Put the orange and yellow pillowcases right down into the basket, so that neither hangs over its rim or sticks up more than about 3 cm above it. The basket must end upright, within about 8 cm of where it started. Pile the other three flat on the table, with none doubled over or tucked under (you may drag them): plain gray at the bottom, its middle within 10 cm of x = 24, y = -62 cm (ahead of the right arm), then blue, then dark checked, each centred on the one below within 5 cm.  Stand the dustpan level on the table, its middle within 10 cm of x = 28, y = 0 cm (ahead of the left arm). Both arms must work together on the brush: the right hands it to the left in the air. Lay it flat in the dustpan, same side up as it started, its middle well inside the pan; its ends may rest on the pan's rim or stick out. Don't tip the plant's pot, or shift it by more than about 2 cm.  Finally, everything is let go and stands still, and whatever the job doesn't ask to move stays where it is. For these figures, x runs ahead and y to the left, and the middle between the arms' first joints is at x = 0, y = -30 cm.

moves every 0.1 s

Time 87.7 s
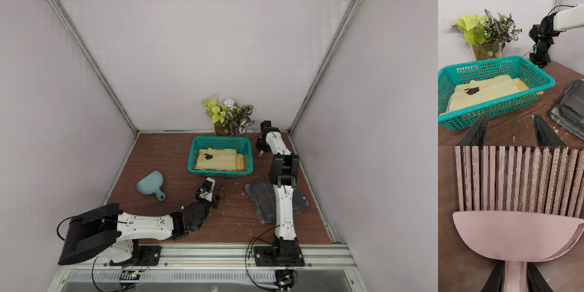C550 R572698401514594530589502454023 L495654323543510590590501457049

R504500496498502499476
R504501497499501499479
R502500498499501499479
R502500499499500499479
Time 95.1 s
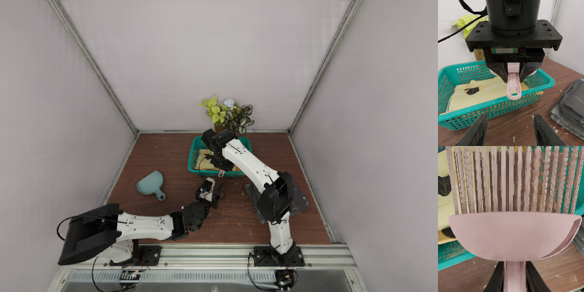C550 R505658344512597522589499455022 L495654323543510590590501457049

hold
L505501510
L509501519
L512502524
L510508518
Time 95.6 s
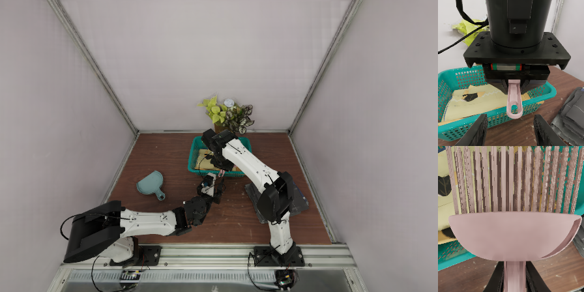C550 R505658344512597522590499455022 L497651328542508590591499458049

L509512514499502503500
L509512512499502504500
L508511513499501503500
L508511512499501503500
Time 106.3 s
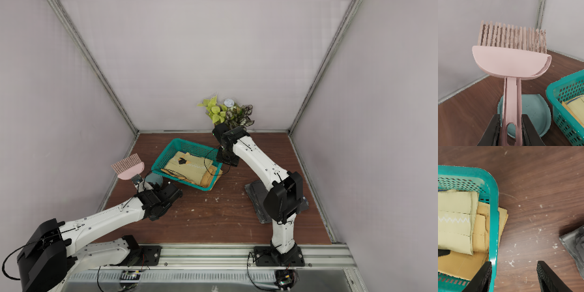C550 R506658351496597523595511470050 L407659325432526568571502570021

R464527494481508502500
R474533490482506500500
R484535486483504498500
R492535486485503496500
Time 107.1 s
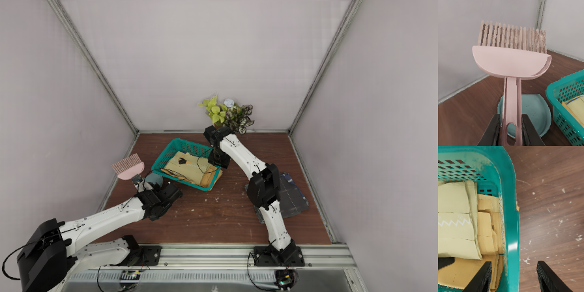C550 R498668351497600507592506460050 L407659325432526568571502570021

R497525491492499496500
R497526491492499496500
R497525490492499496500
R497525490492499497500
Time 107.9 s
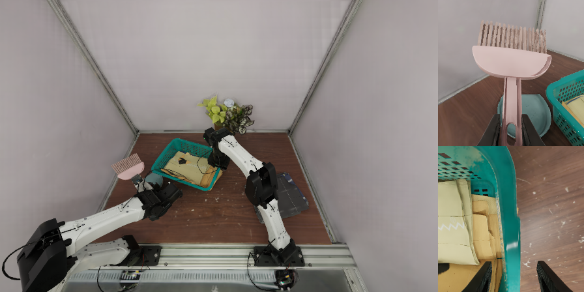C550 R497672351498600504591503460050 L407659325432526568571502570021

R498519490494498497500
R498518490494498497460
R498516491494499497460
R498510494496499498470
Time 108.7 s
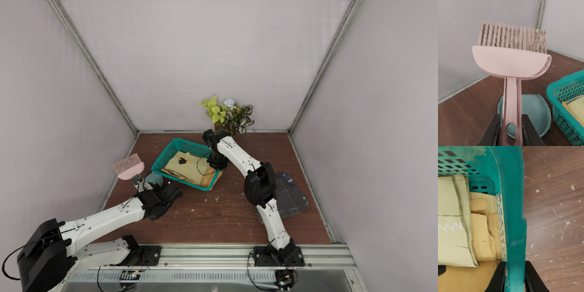C550 R496675351498600502592502460019 L407659325432526568571502570021

R502507494497500498490
R502507494497499498490
R502507494497499498490
R502507494496499498490
R502507494496500498490
R502507494496500498490
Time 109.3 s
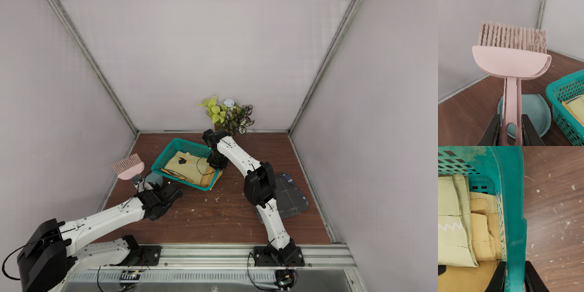C550 R496675351498600502592502460019 L407659325432526568571502570021

R502507494497500498490
R503507494497499498490
R514504501497497498490
R524499507497494498490
R534500514497492498490
R541500519497490497490
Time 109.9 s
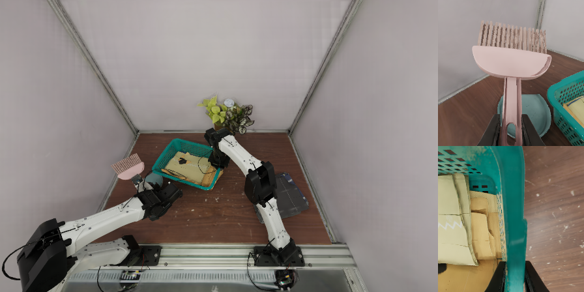C550 R498675353496600501594504465019 L407659325432526568571502570021

R548500521498490496490
R551500522498491495490
R553500521499491495490
R555500520499492494490
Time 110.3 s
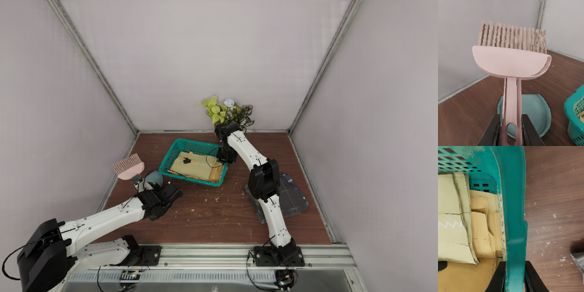C550 R508675359494600499596505474019 L407659325432526568571502570021

R556500518500493494490
R557500518500493493490
R558500517501493493490
R559500516501494493490
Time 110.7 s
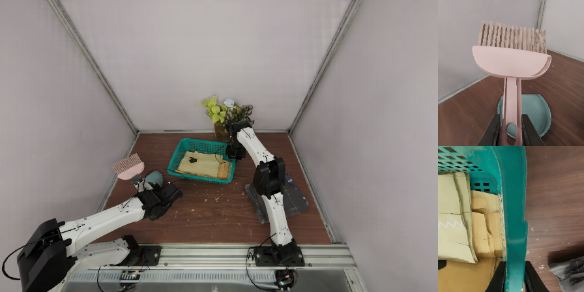C550 R519675364493600498598506481019 L407659325432526568571502570021

R560500515501494493490
R561500515501494492490
R561500514501494492490
R561500514501495492490
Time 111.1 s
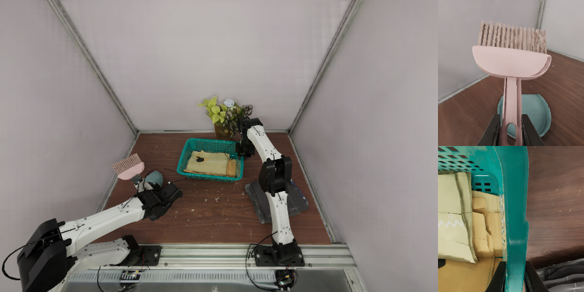C550 R531675368493600498599507486019 L407659325432526568571502570021

R549500510501496492490
R537500506501498492490
R527500504501499492528
R522500503501499492528
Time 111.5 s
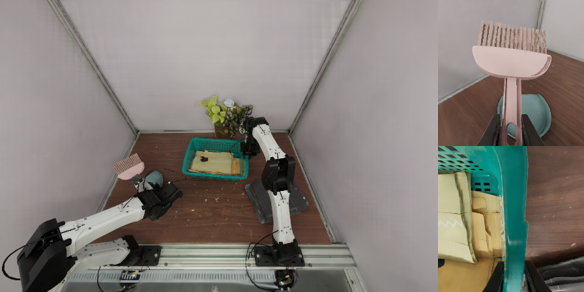C550 R538676369494600497599505488034 L407659325432526568571502570021

R522499503501499492522
R516494504503500496500
R512490504504500497500
R510490504504501498500
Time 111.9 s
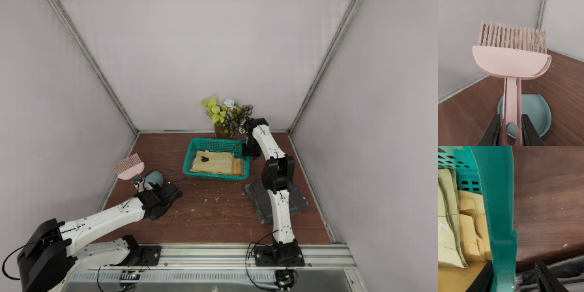C550 R541677369498600496599501490045 L407659325432526568571502570021

R508476503504501498500
R504462502504501499500
R500444492513500499500
R496440479519500500500
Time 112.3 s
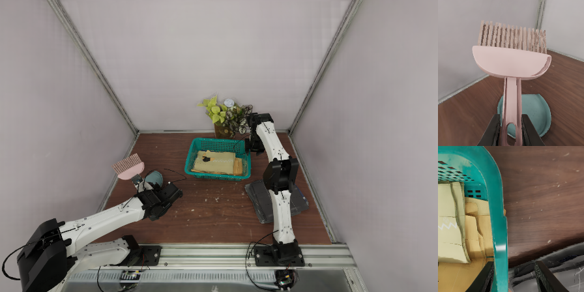C550 R545668369503600502599497488045 L407659325432526568571502570021

R492455477514499501500
R488462495516499503500
R484480511512499505500
R484500509505499504500
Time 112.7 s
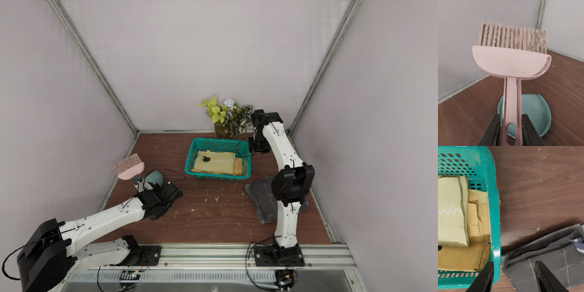C550 R547656364505599514599497488045 L407659325432526568571502570021

R484505505502499504500
R484504504501499504500
R486502503501499504500
R490501503501500504500
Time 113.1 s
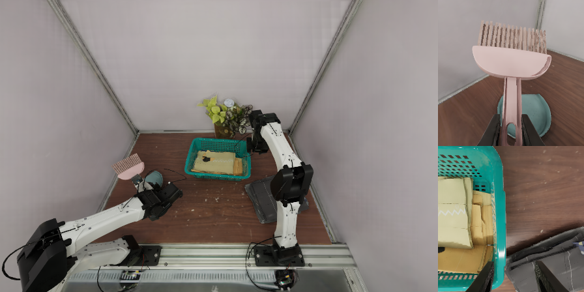C550 R544657365504599515599498489045 L407659325432526568571502570021

R494501502500500503500
R497501501
hold
hold
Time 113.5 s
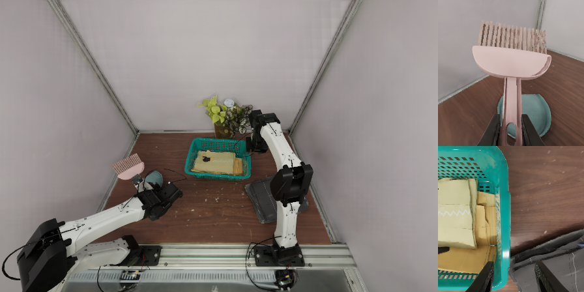C550 R543657365502599516599500489045 L407659325432526568571502570021

hold
hold
hold
R501498500
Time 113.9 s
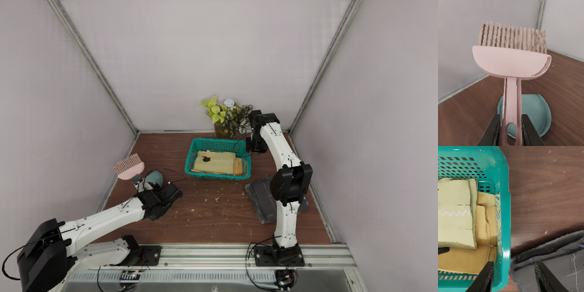C550 R543658365502599516599500489045 L407659325432526568571502570021

hold
hold
hold
hold
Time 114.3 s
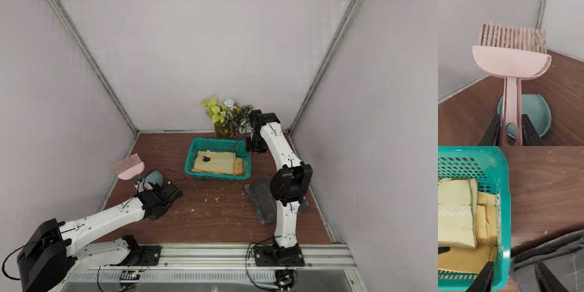C550 R543657365502599516599500489045 L407659325432526568571502570021

hold
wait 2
R505496487505500500500 L501504502498499496490
R511492474510500499500 L502508504495499492490
R515486464514501499500 L503511506493499488490
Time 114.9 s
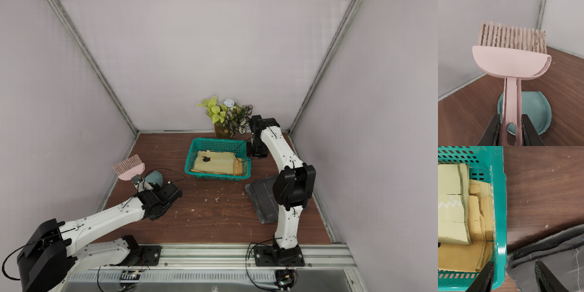C550 R544662357502599512599499489045 L407661325432531567571502571021

R517469468522500500500 L504512508493498486490
R517464475526500499500 L507511510493499484490
R518472476524500499500 L508510511494499483490
R520479476522500498500 L509511511493499483490
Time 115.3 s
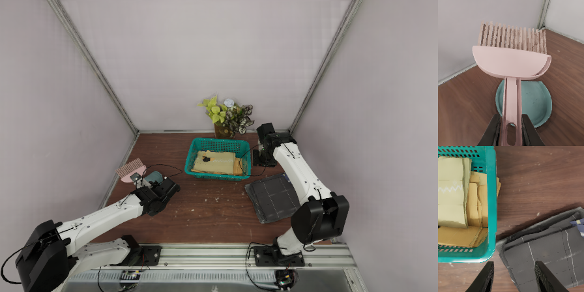C550 R548654344502595530599501489045 L406665327435545562569499573021

R521482474521500497500 L509511512493500483490
R521481474521500497500 L510510512493500484490
R515482486517500498500 L510513513491500482490
R510486498512500498500 L512515514490500480490
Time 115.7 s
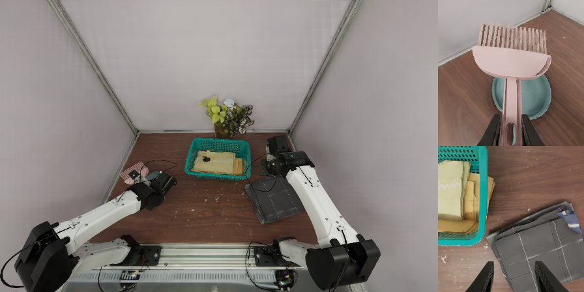C550 R553651334503590542599502489045 L407669328441558556567496575021

R505493507508500498500 L512520515489500478490
R504499506505500498500 L513523515489500477490
R504499505504500498500 L514524514491501480490
R504499504503500498500 L514521513494502484490
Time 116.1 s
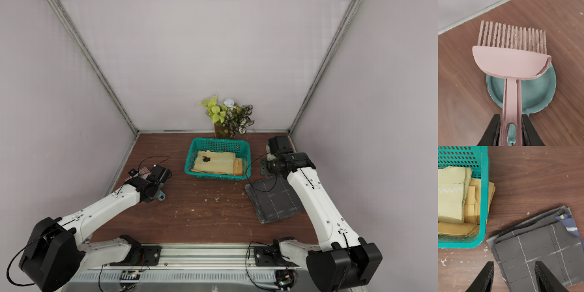C550 R553650336503589546599502490045 L407677330452576545562493578021

R504498503503500498500 L514518512497502487490
R503498502 L511512511499502490490
R502498501 L508511509500501494490
R501497500 L506511508500501496490
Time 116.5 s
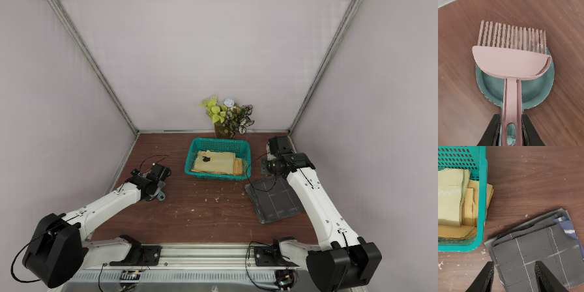C550 R554650336505588547599500490045 L410680331459581543562490578021

R500497499 L504513506
R500498499 L503513505
L502512505
L502510506
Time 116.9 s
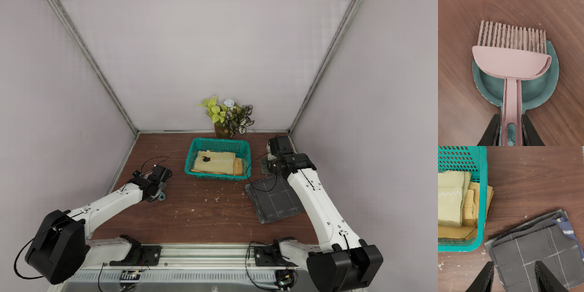C550 R554649336505587549599500490045 L410684331460581542562490578021

L502507506
L503506505
L503505504
L502505504
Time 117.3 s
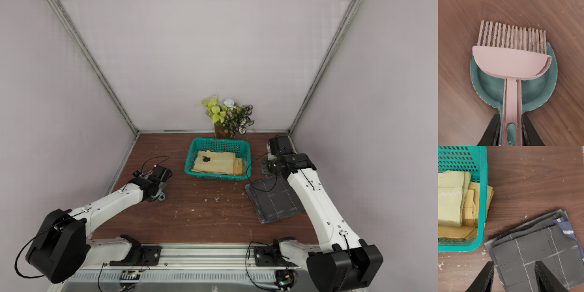C550 R554649336505587549599500490045 L410684332460581543562489578021

L502505503
L502505503
L502505502
L502504501
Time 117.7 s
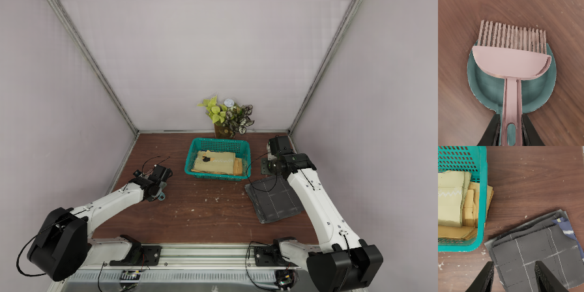C550 R554649336505587549599500490045 L410685333460581544562489577021

L502503500
hold
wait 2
L500503499
L500506499
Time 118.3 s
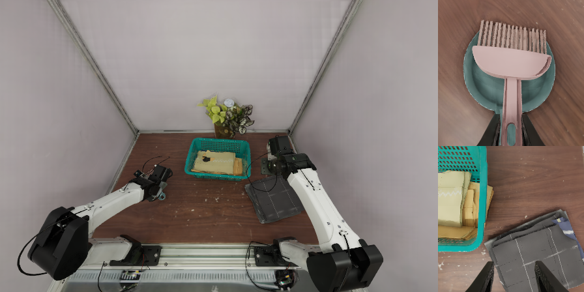C550 R554649336505587549599500490045 L411685333461581544562488577021

L500506499500500500526
L500505498499500500526
L499504497499500501521
L499499500
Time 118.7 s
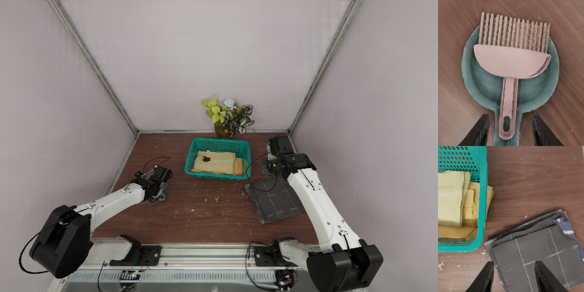C550 R554649336505587549599500490045 L411687333462582543562489577045

L499498501
L499498501
L504476496502506507500
L510455491503511513500
L513434488504516518500
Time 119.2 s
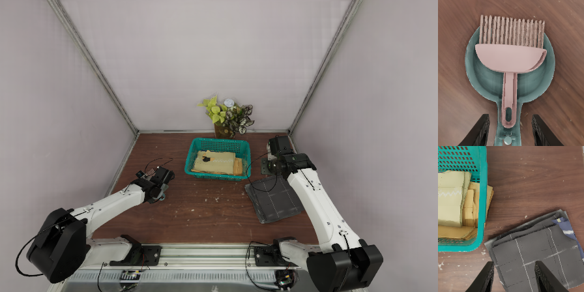C550 R554649336505587549599500490045 L414682331461580546569492572045

L512421489506517520500
L501443490503510517500
L492468491500504514500
L487488493498500510500
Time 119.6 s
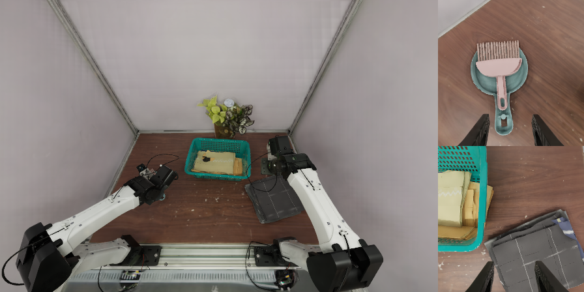C550 R554649336505587548599500490045 L418667329459573554578497563045

L490492496499500507500
L494491500501500505500
L495491501502500504500
L497492502502500503500
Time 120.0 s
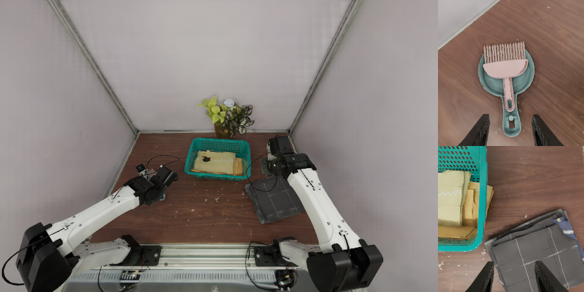C550 R554649336505587548599500490045 L416667328456572553578501563045

L499493502
L500494502
L500497501
hold
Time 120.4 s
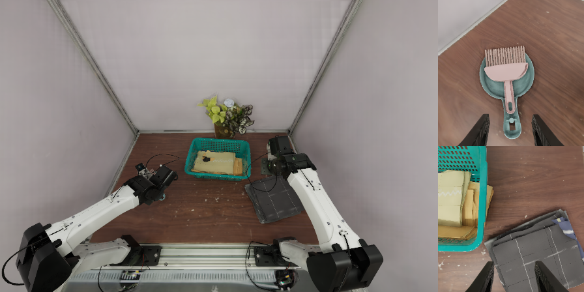C550 R554649336505587548599500490045 L416665328455571554578502563045

hold
hold
hold
hold
hold
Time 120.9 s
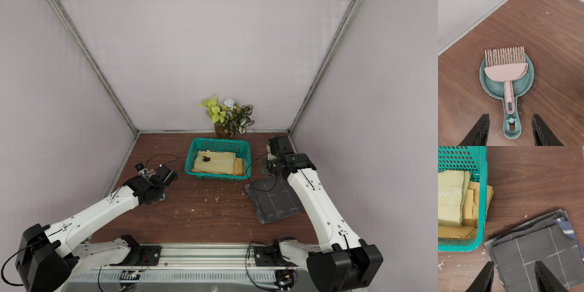C550 R554649336505587548599500490045 L416665328455571554578501563045

hold
hold
hold
hold
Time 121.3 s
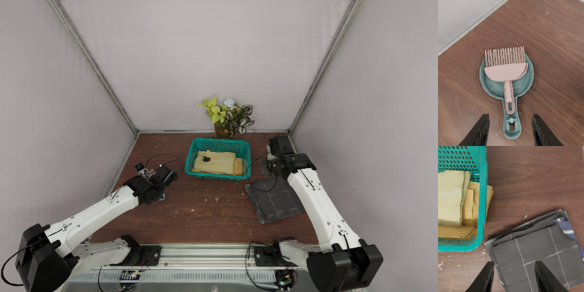C550 R554649336505587548599500490045 L416665328455571554578501563045

hold
hold
hold
hold
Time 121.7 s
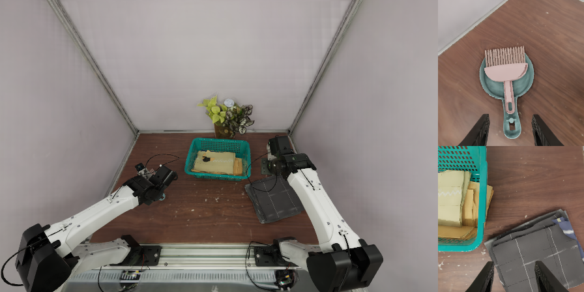C550 R554649336505587548599500490045 L416665328455571554578501563045

done
